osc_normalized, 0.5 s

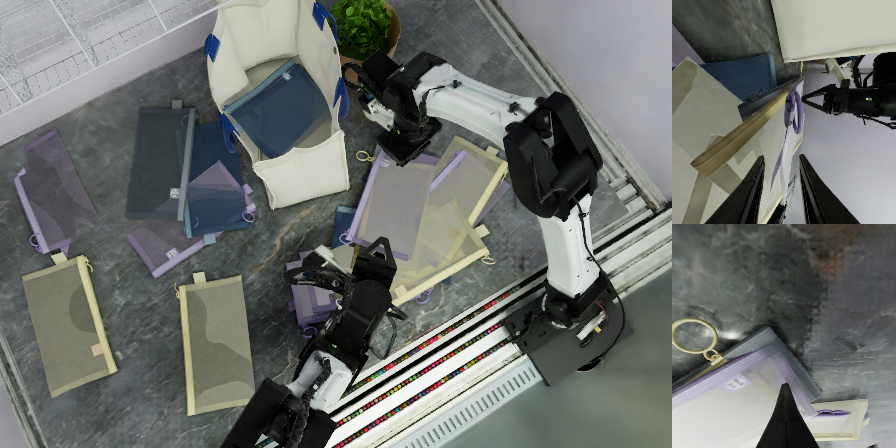R 377 -227 23, -10 -2 -99, 21 -98 0, 0. L 239 -81 55, 57 -67 -47, 31 -36 88, 36. Camera 102 87 1010, 22 -13 -97, -51 -86 0

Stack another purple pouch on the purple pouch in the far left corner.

[0.000, 0.000, 0.000, 0.002, -0.001, 0.000, 1.00, 0.062, -0.073, 0.168, -0.004, -0.004, 0.000, 0.24]
